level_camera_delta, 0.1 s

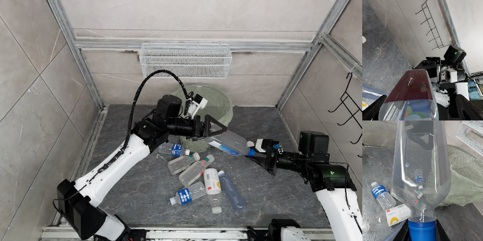R 251 568 335, -78 40 47, 37 -30 88, 30. L 122 492 374, 97 24 5, 24 -86 -46, 89. Camera 874, 1 76 65, 100 -1 0

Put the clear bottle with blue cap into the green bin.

R506501509501506498470 L507519507496498503501
